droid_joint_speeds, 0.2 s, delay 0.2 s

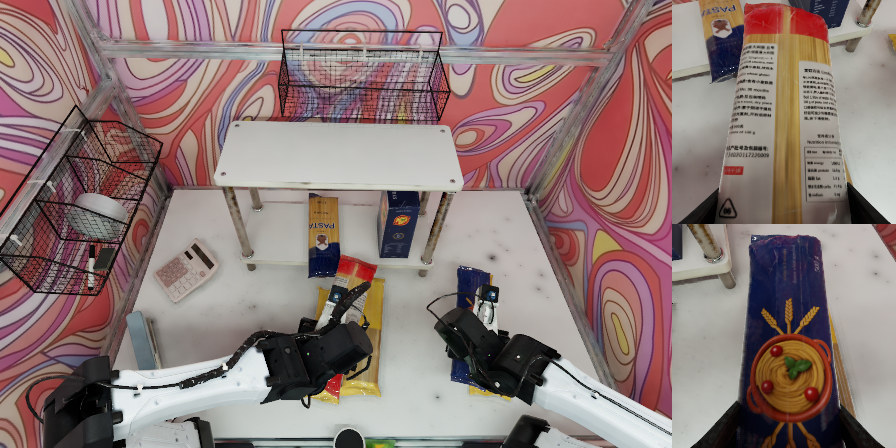R joints 44 54 36 -48 37 51, 215 -234 132, 65 -20 -73, -27 -96 2, 60. L joints -68 75 49 -30 -34 -37, 206 45 154, 69 -21 -70, -31 -95 -2, 72. Camera -115 51 891, 63 -1 -78, 0 -100 1

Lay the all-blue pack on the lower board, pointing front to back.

[0.58, 0.65, 0.38, 0.33, -0.03, -0.08, 0.56, 0.73, -0.88, -0.47, -0.16, 0.48, 0.52, 0.41]
